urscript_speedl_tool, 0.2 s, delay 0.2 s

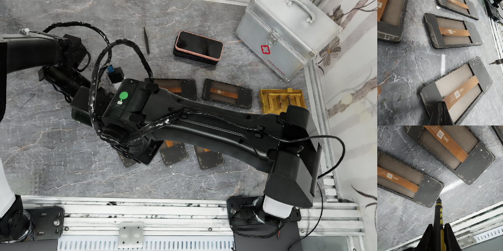R -27 601 155, 4 100 -1, 87 -3 -49, 14. L -109 685 280, 70 63 -33, 3 -49 -87, 0. Camera 707, 14 93 35, 99 -15 0

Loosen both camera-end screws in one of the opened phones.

speedl(in_tool([0.003, -0.002, 0.029, 0.00, 0.00, -0.01]), a=5) # right
rq_move(255) # right
speedl(in_tool([-0.001, 0.002, 0.001, 0.00, 0.00, 0.00]), a=5) # left
rq_move(255) # left
